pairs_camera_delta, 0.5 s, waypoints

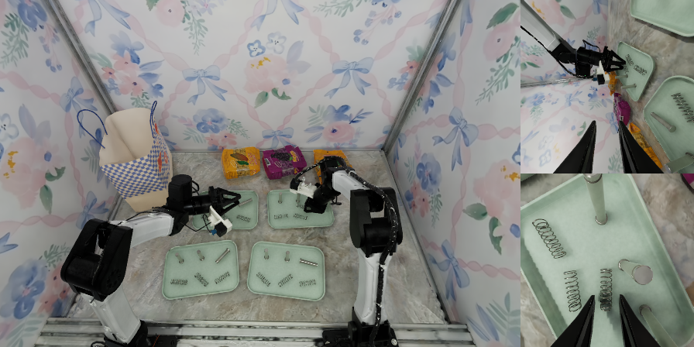R 182 126 1003, -34 49 80, 41 -69 59, 33. L -80 87 873, 93 -10 36, -21 66 72, 30. Camera 878, -3 -64 -76

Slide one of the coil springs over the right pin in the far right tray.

R: position x=+0 y=+0 z=+2 rotation rx=+0.2 ry=+0.0 rz=+0.0 grip=-4 | L: position x=+0 y=+0 z=+0 rotation rx=+0.1 ry=+0.0 rz=+0.0 grip=+1
